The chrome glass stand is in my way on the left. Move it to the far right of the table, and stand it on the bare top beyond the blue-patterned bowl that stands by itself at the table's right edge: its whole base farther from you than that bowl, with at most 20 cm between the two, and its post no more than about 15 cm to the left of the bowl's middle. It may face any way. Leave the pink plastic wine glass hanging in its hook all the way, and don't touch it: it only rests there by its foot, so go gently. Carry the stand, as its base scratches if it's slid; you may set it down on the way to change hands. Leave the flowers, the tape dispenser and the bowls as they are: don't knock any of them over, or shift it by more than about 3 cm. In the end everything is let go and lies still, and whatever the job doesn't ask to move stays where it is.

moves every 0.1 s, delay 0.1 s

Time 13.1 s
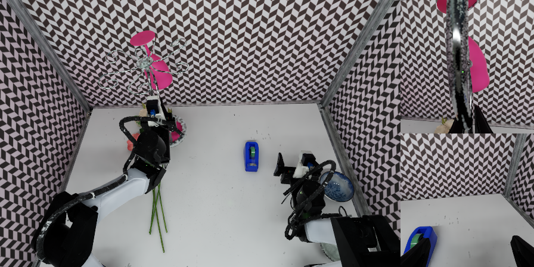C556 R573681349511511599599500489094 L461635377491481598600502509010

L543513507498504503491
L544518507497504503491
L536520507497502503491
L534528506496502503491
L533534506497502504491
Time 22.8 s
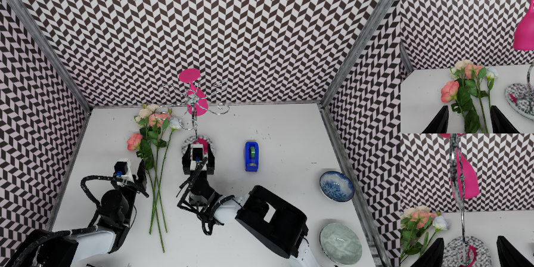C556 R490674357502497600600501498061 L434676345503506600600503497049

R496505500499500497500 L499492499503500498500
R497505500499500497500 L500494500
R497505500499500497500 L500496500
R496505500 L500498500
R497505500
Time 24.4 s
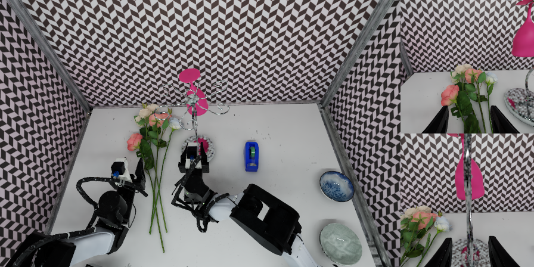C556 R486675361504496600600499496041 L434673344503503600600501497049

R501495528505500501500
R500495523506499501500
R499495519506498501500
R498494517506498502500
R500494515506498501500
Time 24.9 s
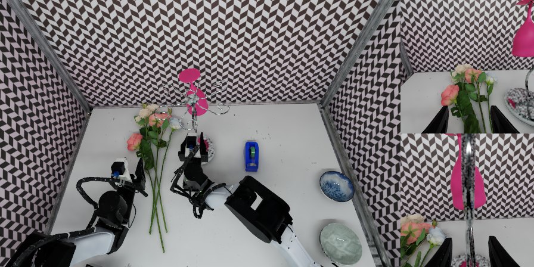C556 R486675371507491599600499493041 L434673344503503600600501497049

R500493510505498502500
R501494509505498501500
R501495509505498501500
R501495511505498501500
R502495511505498501500
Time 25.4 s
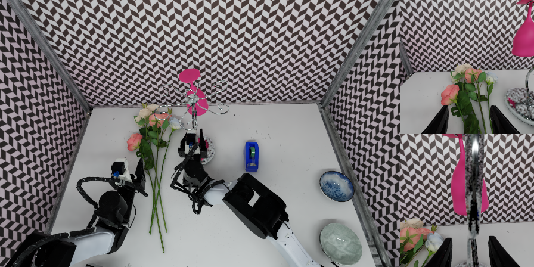C556 R486674374506488599600500493041 L434673344503503600600501497049

R502495509504498501500
R502495507504498502500
R501495505504498502500
R501496504503498502500
R501496503503498501500
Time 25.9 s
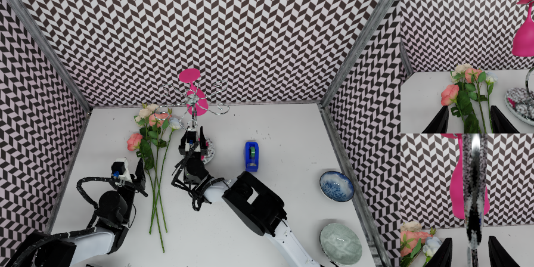C556 R486674377506486599600500494041 L434673344503503600600501497049

R502495503503498501500
R502496503503498501500
R502496503502498501500
R502497502
hold
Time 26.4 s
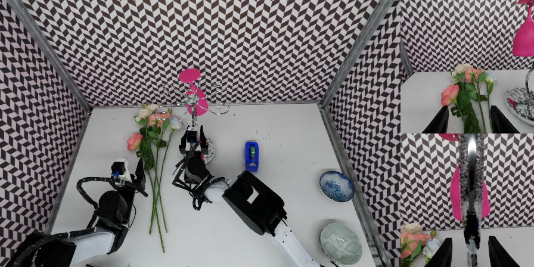C556 R487673377505484599600500495041 L434673344503503600600501497049

hold
hold
hold
hold
hold
R501501499500501500460
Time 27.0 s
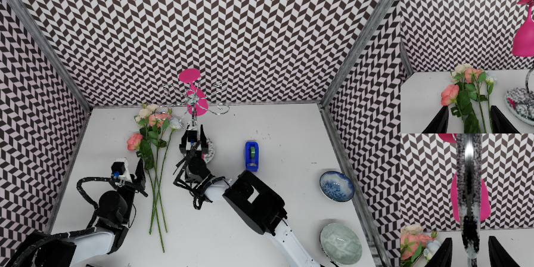C556 R486673378504484599600501496041 L434673344503503600600501497049

R501502499500501500460
R501502499500501500482
R501502499500500499491
R501502500500501499491
R500502500499501498491
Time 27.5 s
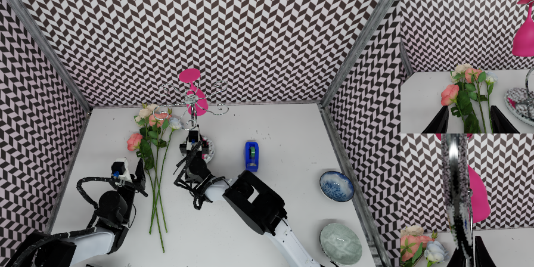C556 R487673377505483598600503496010 L434673344503503600600501497049

R500498500500501499491
R500494500
R501488501502501501491
R501481501503501502491
R501479501503501502491
R501477500503501502491
R500477500503501503491
R501478500503501502491
R501478501503501502491
R501478501503501502491
R501478500503501502491
R500478500503501502491
R501478500503501502491
R501479501503501502491
R502479500503501503491
R501480499503500503491
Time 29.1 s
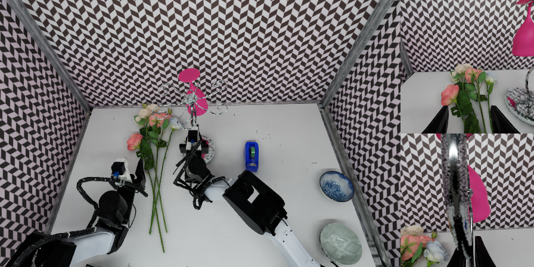C556 R486673378505484599600501495010 L434673344503503600600501497049

R501481499504500504491
R501482499504500505491
R501483499505499506491
R500483499505499506491
R500483499505499506491
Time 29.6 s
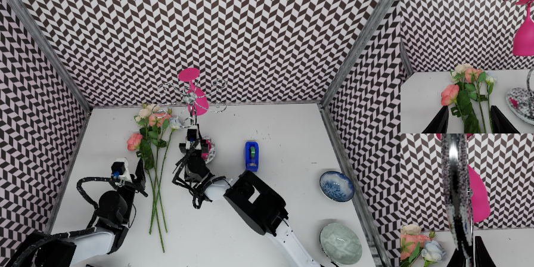C556 R487672378506485599600499494010 L434673344503503600600501497049

R500484498505499506491
R500484499505499506491
R500484499505499505491
R500485499504499505491
R500486498504499505491
R501488498504499505491
R501489498503499504491
R500492499503499503491
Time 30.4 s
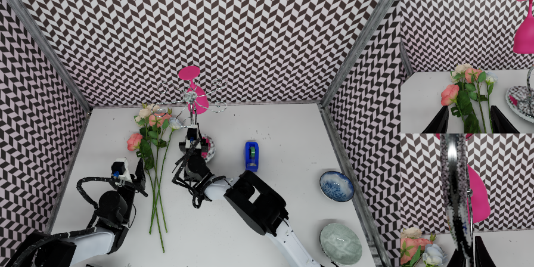C556 R487670378506483598600501494010 L434673344503503600600501497049

R499495499
hold
R499503500
R499504501
R498504501
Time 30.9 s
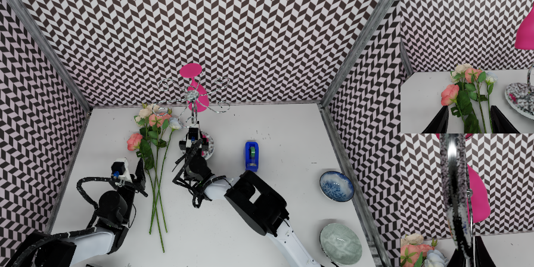C556 R487667378507480598600504494010 L434673344503503600600501497049

R498504500
R498504500
R498504500
R498504500
R499504501
R499504501
R499504500
R499504500
R500504500
R500504501
R500501500
R500499500
R500489500
R500480501498500499491
R502466500
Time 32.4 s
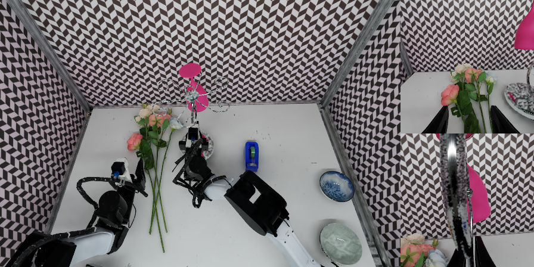C556 R487667378506481598600504495010 L434673344503503600600501497049

R505452500498500499491
R513447500
R519450500
R529467502498501499491
R537486504496502497491
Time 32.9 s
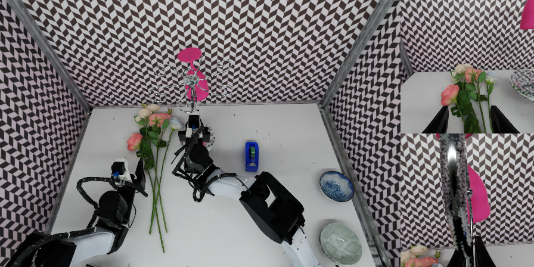C556 R489649377505480598600505496010 L434673344503503600600501497049

R543506505494502495491
R545517506493501494491
R537519504494500495491
R536513503496500497491
R537505501
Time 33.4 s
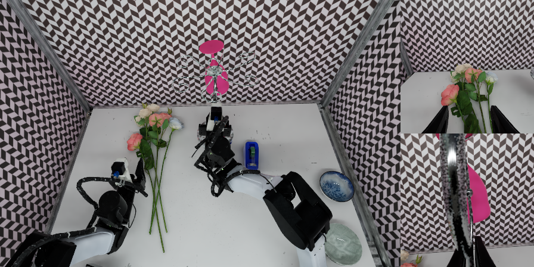C556 R507648380507484598600502493010 L434673344503503600600501497049

R540499499
R543495498
R547495499
R549497500
R548499499
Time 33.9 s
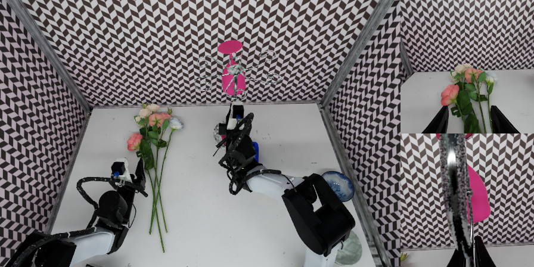C556 R523648381505486599600501495010 L434673344503503600600501497049

R546500499
R545499499
R545498499
R545498499
R546498498
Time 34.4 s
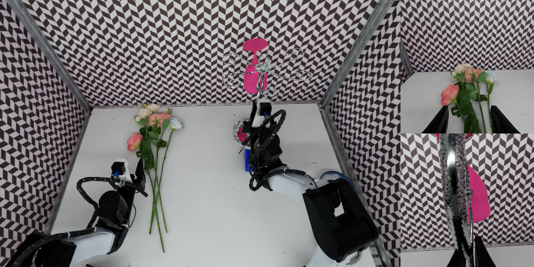C556 R542648382505486599600502495010 L434673344503503600600501497049

R546499498
R546499498
R545499499
R545499498
R545498498
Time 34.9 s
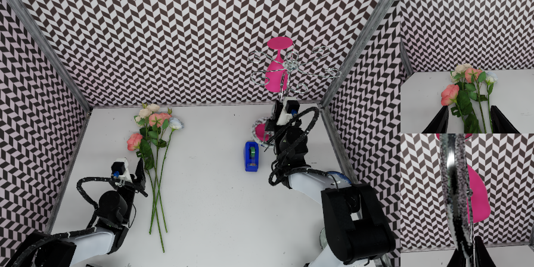C556 R561649384505487599600503495010 L434673344503503600600501497049

R544498498
R544498498
R544499498
R536499498503501501491
R534505499503501501491
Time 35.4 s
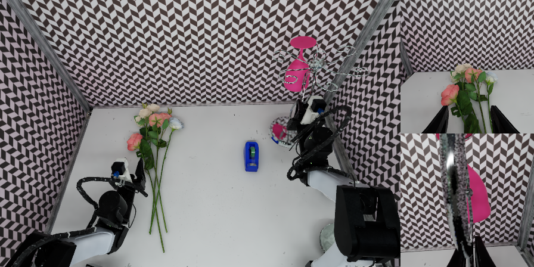C556 R579649384505488599600504496010 L434673344503503600600501497049

R534512501503502501491
R531522502503502501491
R530532503503503500491
R523538503503503500491
R516539501503503500491
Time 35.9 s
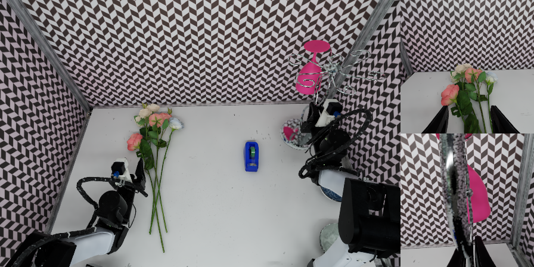C556 R590655384503489599600505497010 L434673344503503600600501497049

R510526498505503500491
R507520496506504500491
R507515495507505500491
R509510495507506499491
R509512495506506500491
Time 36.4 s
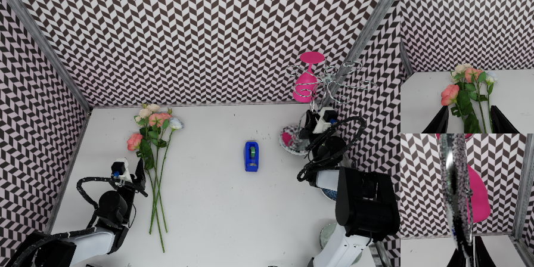C556 R591665385501490600600505500010 L434673344503503600600501497049

R509516495505506500491
R509519495504506500491
R509520495503506500491
R509516494504506500491
R509511494505506500491
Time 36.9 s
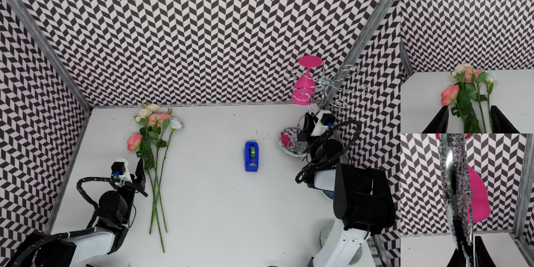C556 R591670385501491600600505500010 L434673344503503600600501497049

R509508494506506500491
R509505493507507499491
R509506493507507499491
R509507493506507500491
R509507493505506500491
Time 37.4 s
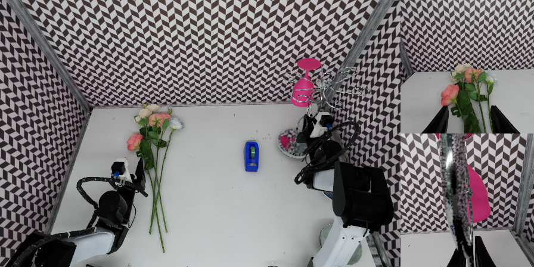C556 R591672385501491600600505500010 L434673344503503600600501497049

R509507493505506500491
R509507493505506500491
R509507493505506500491
R509507493505506500491
R509507493505507500491
R508506493505506500491
R508505494503506500491
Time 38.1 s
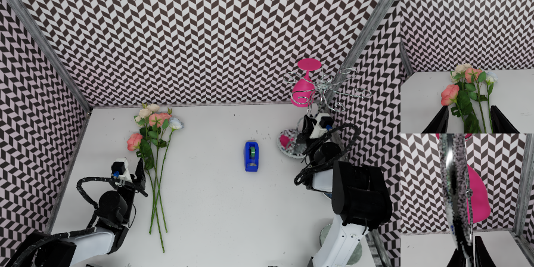C556 R591672385501489599600505499010 L434673344503503600600501497049

R507504496502505500491
R505503497501504500491
R504503498
R502502499
R500502500
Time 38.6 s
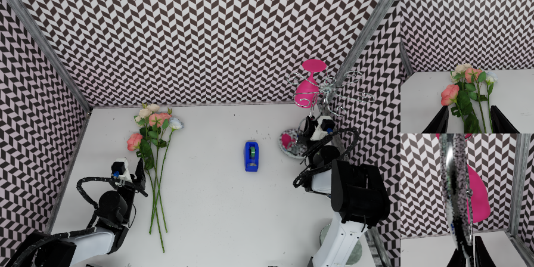C556 R593673384506486599600506495010 L434673344503503600600501497049

R500502500
R499502500
R499502500
R499502500
R499502500
R499502500
R499502500
R499502501
R499502501
R499501501499499500540
R499502501499499500540
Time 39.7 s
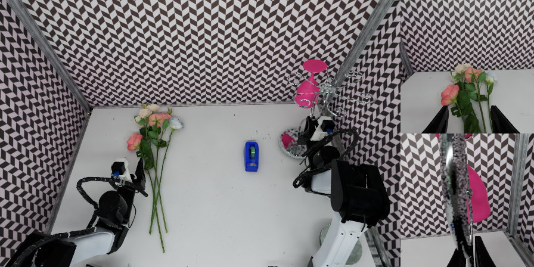C556 R593672383507485599600505494016 L434673344503503600600501497049

R499504501498499500534
R499510502496499500508
R499512503494499501500
R499514503494499501500
R499514503493499501500
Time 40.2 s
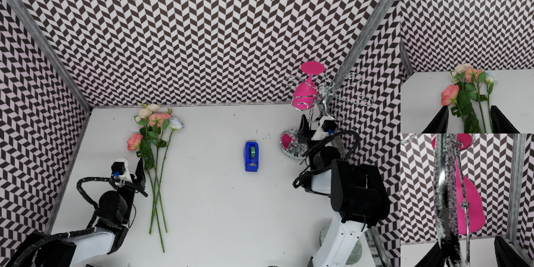C556 R593669383507480598600504494055 L434673344503503600600501497049

R499515503493499501500
R499514503493499501500
R500513503494499501500
R500510501495499501500
R499506498497499500500
R499504489497500500500
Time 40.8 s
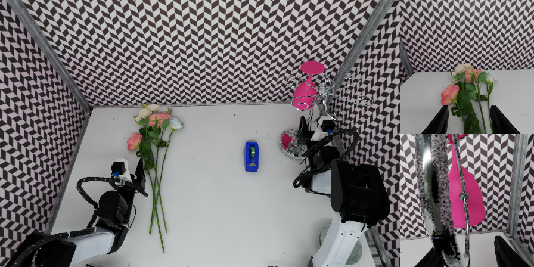C556 R593673384506485599600505494055 L434673344503503600600501497049

R499502479496500499500
R499499466494500498500
R499491458494500497500
R499488464496500497500
R498492467497500497500
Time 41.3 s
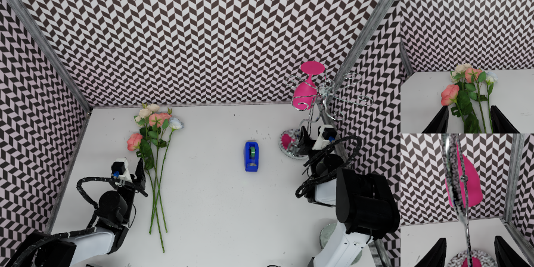C556 R593675373507495600600505494055 L434673344503503600600501497049

R498498472496500498500
R498503472495500498500
R499499476497500498500
R499496483
R499497486499499498500
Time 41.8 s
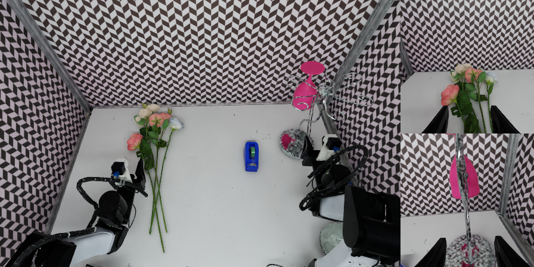C556 R592674362507500600600503493055 L434673344503503600600501497049

R499497487
R499497486
R498497487
R498497488500500499500
R499495490
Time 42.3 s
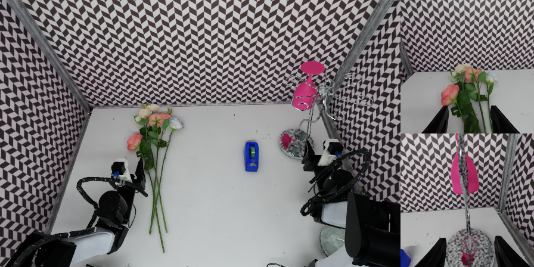C556 R592675358506502600600502494055 L434673344503503600600501497049

R500494491
R500495492
R500498493
R499497495
R500496496
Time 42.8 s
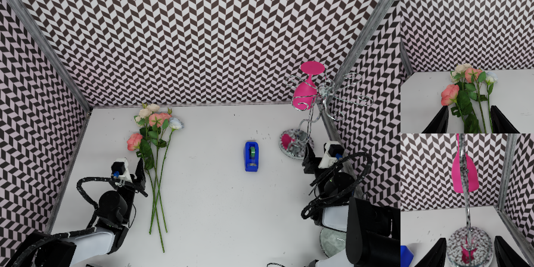C556 R592675356506503600600502494055 L434673344503503600600501497049

R500495497
R500495497
R500495497
R500496497
R500497498
hold
R500498500
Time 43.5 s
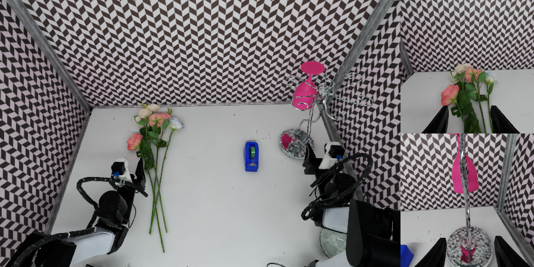C556 R592674355506502600600502494055 L434673344503503600600501497049

R500498500
R500498500
R500498500
hold
hold
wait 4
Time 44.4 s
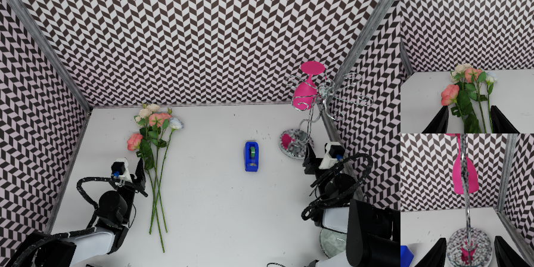C556 R592674355506502600600501494055 L434673344503503600600501497049

hold
hold
hold
hold
hold
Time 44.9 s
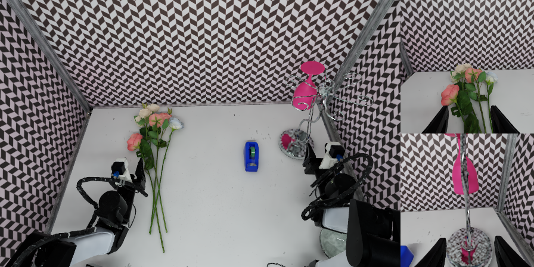C556 R592674355506502600600501494055 L434673344503503600600501497049

hold
hold
hold
hold
hold
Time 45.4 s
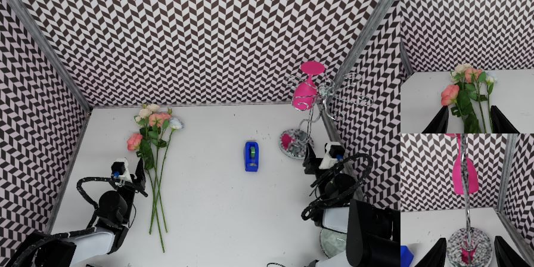C556 R592673355506502600600501494055 L434673344503503600600501497049

done
